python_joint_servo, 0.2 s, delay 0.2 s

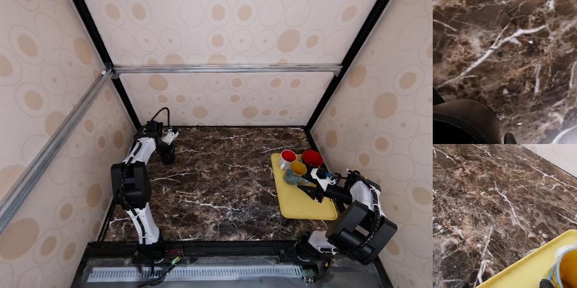R joints -43 77 50 -74 -67 -107, 238 -316 181, 58 72 -38, 80 -59 9, 50. L joints 5 110 88 -43 17 30, 462 294 115, 42 -27 -87, -49 -87 3, 12. Camera -123 69 885, 63 -1 -77, -1 -100 1
right.servo_j([-0.757, 1.339, 0.872, -1.284, -1.173, -1.873])
right.gripper.move(0.050)
left.servo_j([0.080, 1.927, 1.536, -0.747, 0.305, 0.521])
left.gripper.move(0.012)

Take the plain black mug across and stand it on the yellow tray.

right.servo_j([-0.350, 1.413, 0.944, -1.244, -1.235, -1.742])
left.servo_j([-0.051, 1.676, 1.342, -0.894, 0.490, 0.891])
left.gripper.move(0.000)
